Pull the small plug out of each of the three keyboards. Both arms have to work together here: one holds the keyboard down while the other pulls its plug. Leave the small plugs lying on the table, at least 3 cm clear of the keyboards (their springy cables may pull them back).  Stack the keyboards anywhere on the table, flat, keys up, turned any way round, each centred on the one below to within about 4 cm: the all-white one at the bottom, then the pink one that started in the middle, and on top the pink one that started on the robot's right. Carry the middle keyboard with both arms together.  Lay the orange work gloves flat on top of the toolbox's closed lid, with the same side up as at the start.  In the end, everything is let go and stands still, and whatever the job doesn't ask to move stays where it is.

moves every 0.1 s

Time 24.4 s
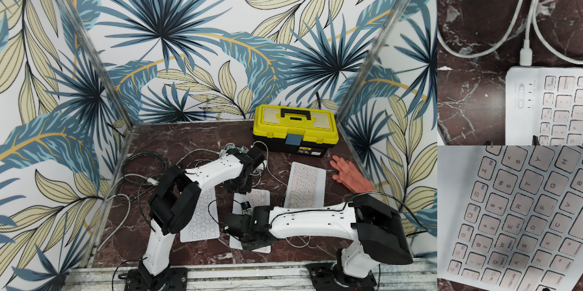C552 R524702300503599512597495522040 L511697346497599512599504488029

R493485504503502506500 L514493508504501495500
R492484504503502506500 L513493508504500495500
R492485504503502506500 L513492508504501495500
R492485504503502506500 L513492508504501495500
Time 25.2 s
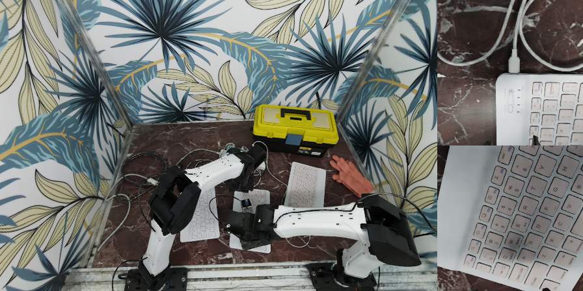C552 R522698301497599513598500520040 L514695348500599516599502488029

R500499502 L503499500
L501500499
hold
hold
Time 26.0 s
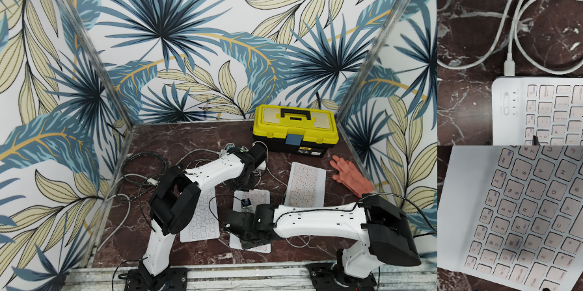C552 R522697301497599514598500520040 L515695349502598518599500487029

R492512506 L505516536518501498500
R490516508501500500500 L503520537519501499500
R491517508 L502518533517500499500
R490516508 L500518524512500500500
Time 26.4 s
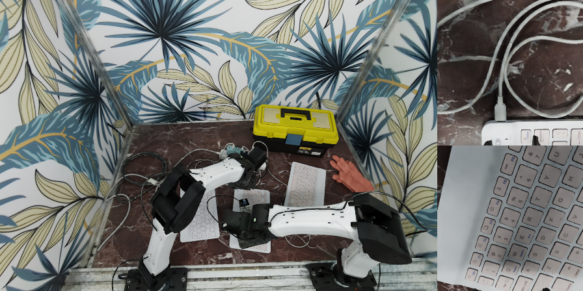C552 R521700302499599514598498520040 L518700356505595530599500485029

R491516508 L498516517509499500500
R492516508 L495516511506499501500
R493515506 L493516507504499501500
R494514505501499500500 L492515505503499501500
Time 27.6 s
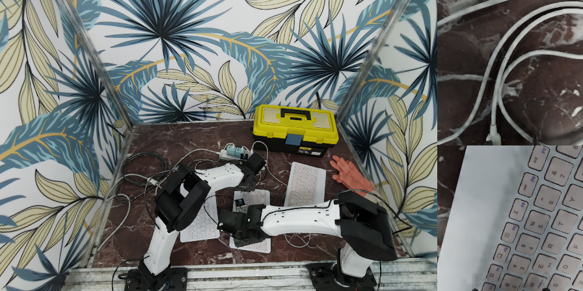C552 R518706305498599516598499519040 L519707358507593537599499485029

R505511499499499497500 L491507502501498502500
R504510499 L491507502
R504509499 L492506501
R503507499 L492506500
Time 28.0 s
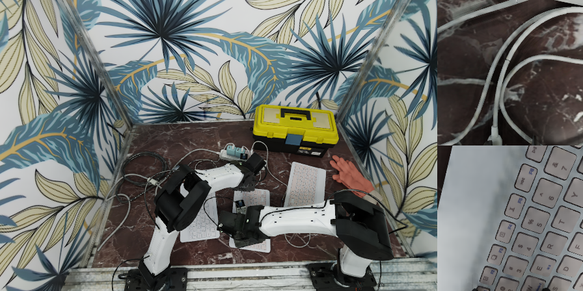C552 R518708305500599515598497519040 L519707359506592539599499485029

R502503500 L493505499
R501502500 L493505498
R502502500 L494505497
R502502499 L497502498
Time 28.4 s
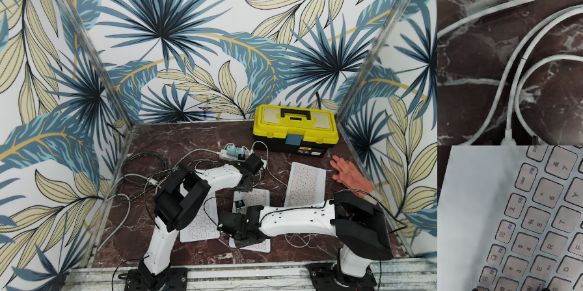C552 R518708305500599515598497520040 L516708360504592539599501487029

R502502499 L502500497
R502502499 L502500497
R502502499 L502500497
R501502499 L502500498
R502502499 L502499498
R502502499 L502499498
R502502499 L503499499
R502502499 L502499499
R502502499
R502502499
R502502499
R502502499
R502502499 L501499500500501500471
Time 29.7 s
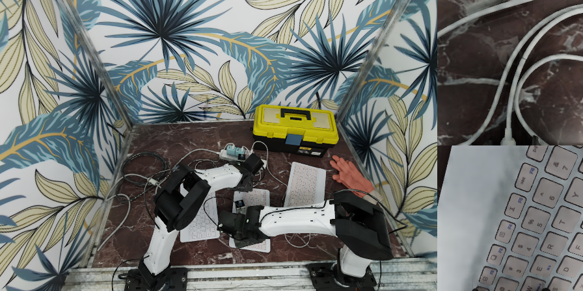C552 R518708305499599515598497520040 L516708360504592538599501487021

R502502499 L501499501500501500471
R502502499 L501500500500501500488
R502502499 L501500501500500500491
R502502499 L501500501500500500491
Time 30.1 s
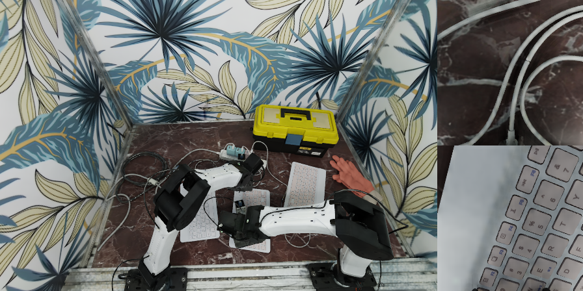C552 R518708305499599516598498520040 L516708360504592538599501487009

R502502499 L501500501500500500491
R502502499
R502502499
R502502499
R502502499
R502502499
R502502499
R502502499
R502502499
R502502499
R502502499
R502502499
R502502499
R502502499
R509510490495499496500
R516518480490499493500
R521523474487498490500 L501498504502500499491
R526527468484498488500 L502495508504499498491
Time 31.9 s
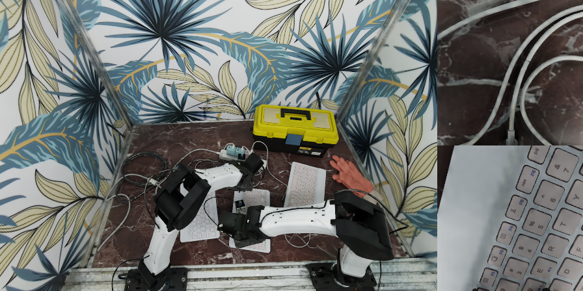C552 R518708305499599515598498520040 L516708360504592538599502487009

R526528469484498488500 L505489516508498496491
R526527469484499488500 L507484524511497495491
R525527469484499488500 L510479530514498493491
R525527469484498488500 L512474536517499491491
R525527469484498488500 L513471540519492491491
R525527469485498488500 L513468543520486490491
R525527469485498488500 L513467544520493489491
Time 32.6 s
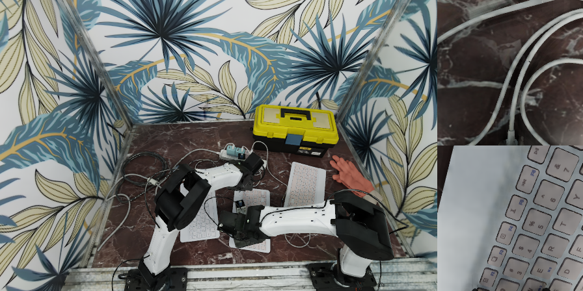C552 R518708305499599515598498520040 L516708360503592538599502488009

R525527469484498488500 L514466544521502489491
R525527469484499488500 L514466544521495489491
R525526469485499488500 L513466544522486489491
R525527469485498488500 L512468535518493491491
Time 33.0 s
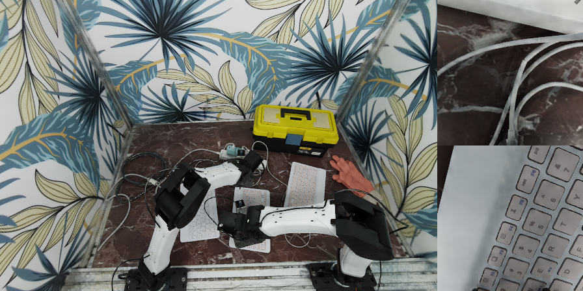C552 R518708305499599515598498520040 L517707365505590544599499489009

R525527470485498488500 L510471527515504492491
R525526470485499488500 L506478520511501495491
R525526469485498488500 L504480516510494496491
R521523475487499490500 L501490509509495498491
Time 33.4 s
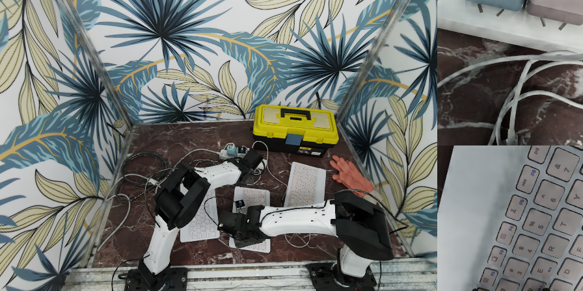C552 R518708305499599515598498520040 L518705368508587549599497490009

R516519480490499492500 L499501504510499501491
R508510489494499496500 L498507502509502502491
R501502499499500499500 L498510500509504503491
R500496501500500500500 L501501505509503502521
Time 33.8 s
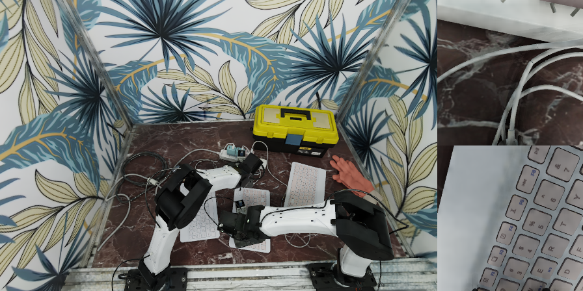C552 R518708305499599515598498520040 L518708367506585552599500488011

R497488503502500501500 L500500504507502500521
R499485502501501502500 L500495503504501500517
R501483502500502504500 L499489503504501500500
R505478503498504508505 L496485502500501499500
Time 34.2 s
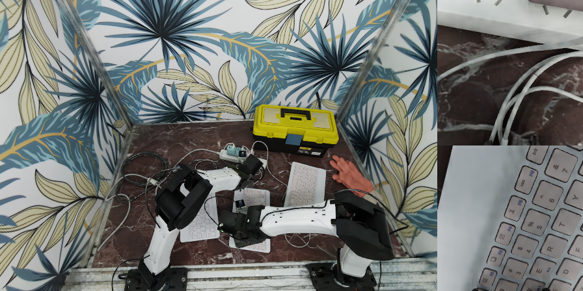C552 R519708305499599515598498519041 L518708368507584553599501486029

R510472503497507511505 L493481501498501497500
R510469504496508515507 L490474491492503493510
R507470505495508517505 L486467484487504489510
R507474506495508517507 L486464476484504486512
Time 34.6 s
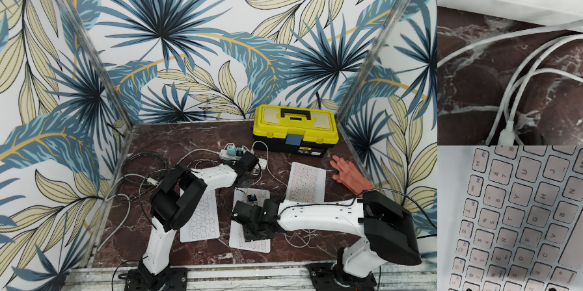C552 R526702307492599512599507510050 L516705364513590543599494484040

R506477507495507517505 L488465470483505484507
R505478508495507518506 L492471464482506484510
R504479510495506518500 L494478460481506484507
R503480512495506519507 L496481459481506484510
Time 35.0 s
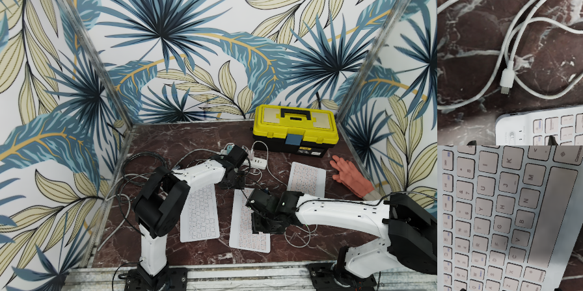C552 R532700311481598508598519499057 L513700354527594522596476484052

R502481512496505519505 L496482459482505484507
R502483512496504519506 L498481459482505483510
R501483513497504520500 L499481460483505482507
R500484514498503518500 L500483461484505483500
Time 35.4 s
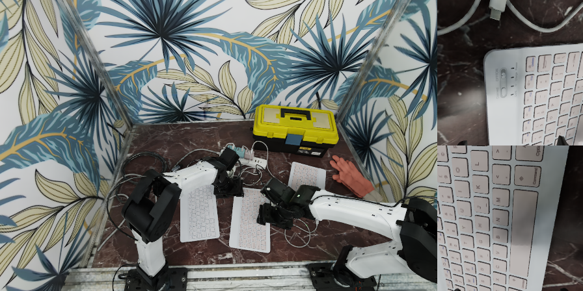C552 R537699315472596505595529489063 L511699342538592503592463487063

R498485513499501516500 L501484465487504485500
R494485511500499514500 L502485473492504488500
R493486509501497511500 L503486479497502490500
R492487508502497509500 L502487484501501493500
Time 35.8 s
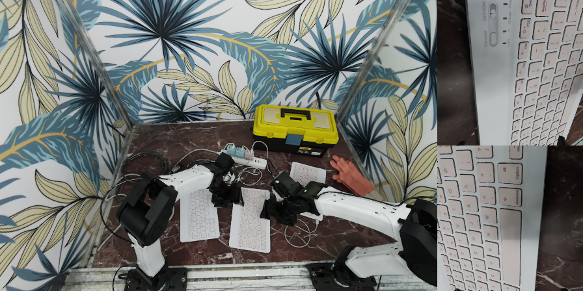C552 R540700318465594504592535483064 L511699332546588487587452491063

R493489508503497508500 L502488488504501494500
R493490508503497507500 L504488493505500495500
R494491507502497506500 L506489494506500495500
R493491507502497506500 L506489495506500495500
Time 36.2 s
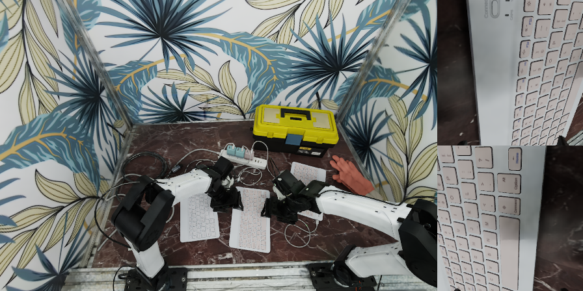C552 R541700320463593504591537485064 L510699327547587486587451492063

R492493506502498506500 L505491497506499495500
R491494505502498506500 L505492499506499496500
R491495504502498505500 L506492500506499496500
R491493504501498505500 L506491502506499496500
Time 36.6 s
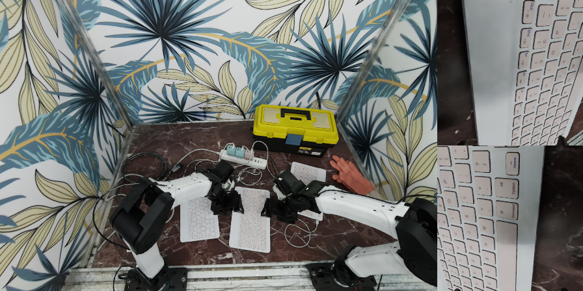C552 R542701321462593504591538485064 L510701325548587486587451492063

R491492504502498505500 L504490504506499496500
R491491504502499505500 L503489505506499496500
R490490504502499505500 L503489505506499496500
R491490503502499505500 L503489505506499496500
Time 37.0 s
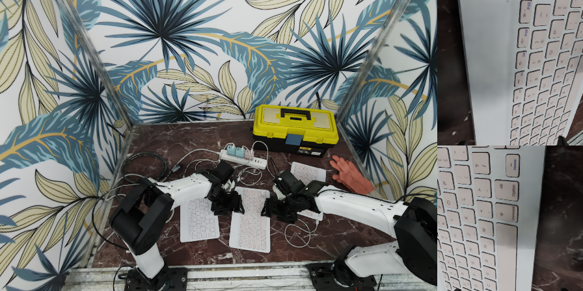C552 R542701321462592504591538486064 L511700325549586487586450491063

R491490503501499505500 L503490504505499497500
R491490503501499505500 L502494504503500498500
R493491503501499504500 L501499502
R494492504502499503500
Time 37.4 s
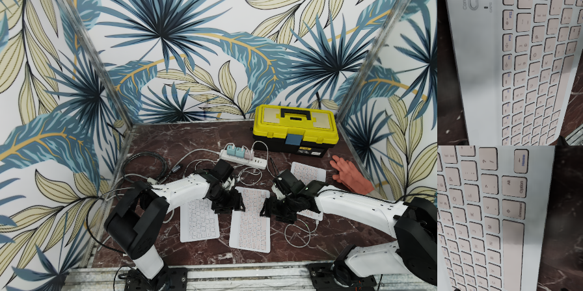C552 R541701321460592503591540486064 L512697326552585490585448490063

R495492504502500502500
R497494504
R498496502
R500498501
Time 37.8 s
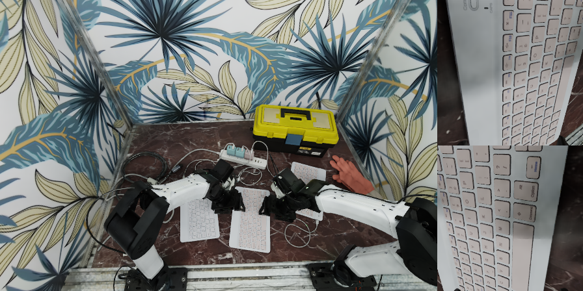C552 R539699322458591505590542487064 L512698326551585490585448490063

hold
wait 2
R500505501 L500506501
R501510501 L501511502
R501510501 L501511502
